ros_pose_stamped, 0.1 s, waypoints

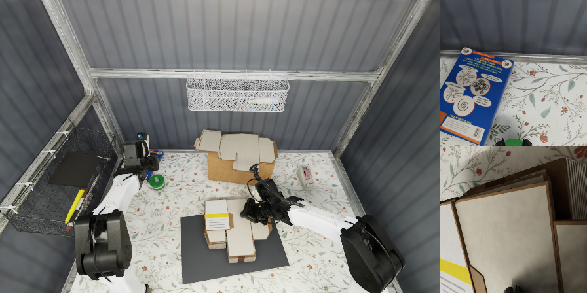R 329 -10 85, 24 58 -78, -11 -78 -61, 0. L 504 384 202, 81 9 -58, 11 -99 -1, 11. Camera -84 62 902, 69 3 -72, 4 -100 0
right_pose: {position: {x: 0.3291, y: -0.0097, z: 0.0848}, orientation: {x: -0.939, y: 0.089, z: -0.099, w: 0.316}}
right_gripper: {position: 0.0000}
left_pose: {position: {x: 0.5044, y: 0.3840, z: 0.2017}, orientation: {x: -0.888, y: -0.046, z: -0.456, w: 0.030}}
left_gripper: {position: 0.0110}

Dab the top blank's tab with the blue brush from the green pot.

right_pose: {position: {x: 0.3260, y: -0.0109, z: 0.0780}, orientation: {x: -0.943, y: 0.098, z: -0.090, w: 0.306}}
left_pose: {position: {x: 0.5065, y: 0.3852, z: 0.1812}, orientation: {x: -0.888, y: -0.047, z: -0.457, w: 0.031}}
left_gripper: {position: 0.0000}
